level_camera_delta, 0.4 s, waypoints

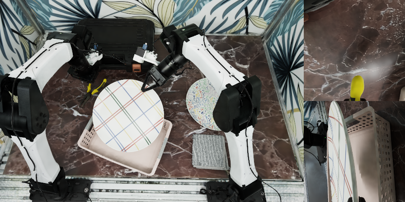R -21 615 347, -70 60 -39, 28 73 62, 4. L -244 703 432, 2 100 7, 93 1 -38, 11. Camera 800, 0 90 44, 100 0 0

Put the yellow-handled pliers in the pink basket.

R501501500500500500496 L499472501505500498489
